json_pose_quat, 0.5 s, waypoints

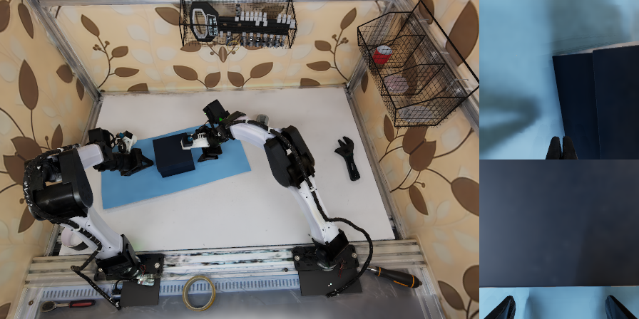R 395 103 43, 1 67 -74, 94 25 24, 70. L 351 279 39, 34 -59 -73, 4 -77 64, 0. Camera -140 -21 875, 51 -3 -86, -5 -100 1
{"right": {"position": [0.395, 0.103, 0.043], "rotation": [0.201, -0.536, -0.765, -0.296], "gripper": 0.070}, "left": {"position": [0.351, 0.279, 0.039], "rotation": [0.331, 0.928, 0.076, 0.154], "gripper": 0.000}}

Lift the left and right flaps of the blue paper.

{"right": {"position": [0.397, 0.092, 0.047], "rotation": [0.195, -0.590, -0.726, -0.297], "gripper": 0.071}, "left": {"position": [0.348, 0.288, 0.043], "rotation": [0.312, 0.934, 0.081, 0.156], "gripper": 0.011}}
